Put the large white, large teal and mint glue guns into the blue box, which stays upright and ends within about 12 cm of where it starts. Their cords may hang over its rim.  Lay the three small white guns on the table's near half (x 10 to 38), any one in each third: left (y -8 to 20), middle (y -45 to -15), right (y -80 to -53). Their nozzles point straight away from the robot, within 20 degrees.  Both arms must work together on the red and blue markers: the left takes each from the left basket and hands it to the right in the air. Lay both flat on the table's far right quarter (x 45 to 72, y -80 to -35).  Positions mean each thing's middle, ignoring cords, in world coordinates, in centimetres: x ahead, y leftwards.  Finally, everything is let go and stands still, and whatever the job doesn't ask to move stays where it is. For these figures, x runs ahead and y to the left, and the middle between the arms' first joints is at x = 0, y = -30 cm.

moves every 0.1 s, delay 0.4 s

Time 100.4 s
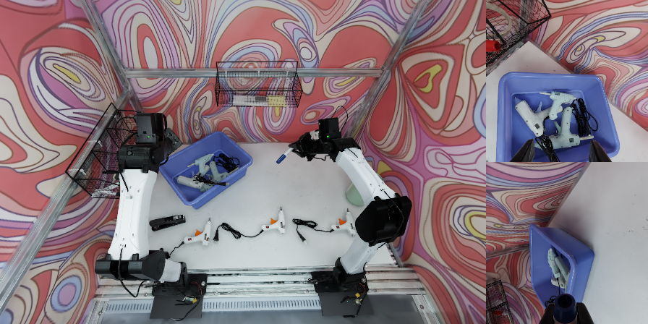C551 R555659398445564554547577457015 L434624377484560578577458548046

R572556505471527488490 L436520510494468495500
R573556504473529486490 L450523507492476495500
R574555503474530485490 L461524503490481496500
R571558501476529485490 L478522495490488497500
R569561502477529485490 L489519490490492498500
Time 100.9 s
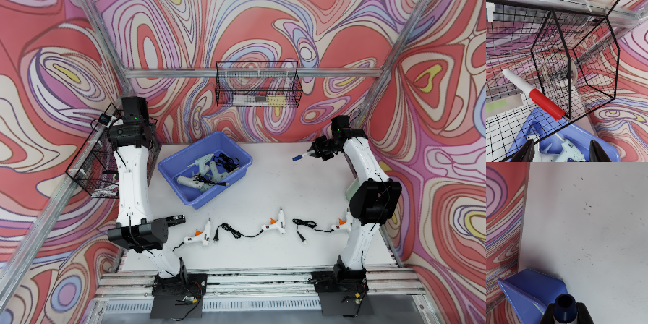C551 R581676404465584542533553422015 L404623384449561561535450579046

R552566499480522488490 L495520485489495498500
R537568497483516491490 L495514488492496500500
R520564494486509494490 L494515492492496500500
R512558497490505495490 L494512493493496500500
R508551499493503496490 L495503493497497501500
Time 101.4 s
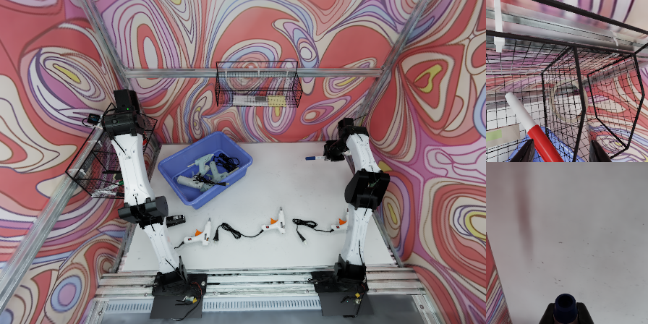C551 R607695412490595529508530405015 L393626388443564551520451585046

R507546498494502497490 L496505496497498501500
R507534496494501497490 L498509498496499500500
R506525495495501497490
R505519493494501497537 L500491499503500501500
R505517492494501497537 L501491499503500501500
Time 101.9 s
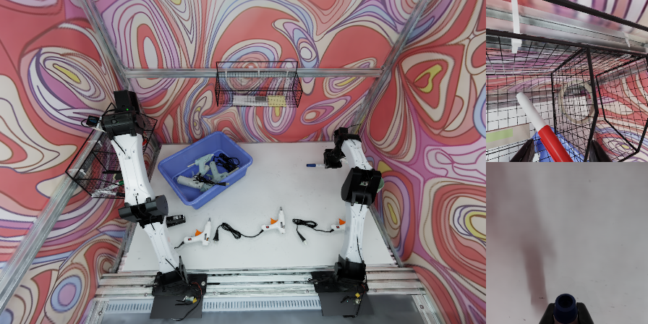C551 R613714413496598520500520402015 L392629386442567546517455588046

R505518490494501497528 L501492499
R505518490494501497500 L501498500
R504517490494501498500
R502513492495500498500
R501507494496500499500 L501503500
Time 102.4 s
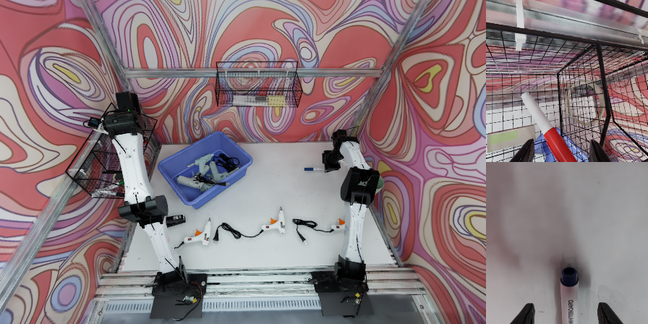C551 R613717414497598521499521402051 L392630386441568544517457589046

R500502496 L501504501
R501500497 L500504501
R500500498 L500504501
R500500498 L500503501
L500503502
